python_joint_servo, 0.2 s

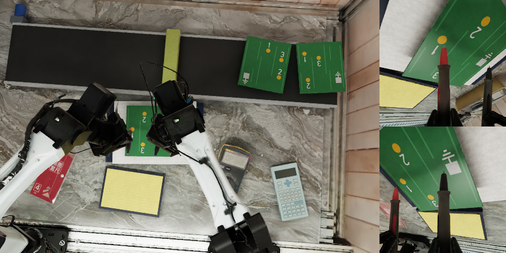R joints 30 113 95 -68 -23 54, 303 -51 126, -16 38 -91, -41 -87 -29, 12. L joints -32 109 89 -60 24 -72, 300 38 124, -9 -43 -90, 62 -73 28, 12. Camera 252 -144 981, 11 2 -99, 7 -100 -1
right.servo_j([0.532, 1.973, 1.659, -1.184, -0.408, 0.936])
right.gripper.move(0.012)
left.servo_j([-0.550, 1.904, 1.551, -1.044, 0.423, -1.253])
left.gripper.move(0.012)

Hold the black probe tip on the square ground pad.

right.servo_j([0.518, 1.996, 1.683, -1.222, -0.426, 0.925])
right.gripper.move(0.000)
left.gripper.move(0.000)
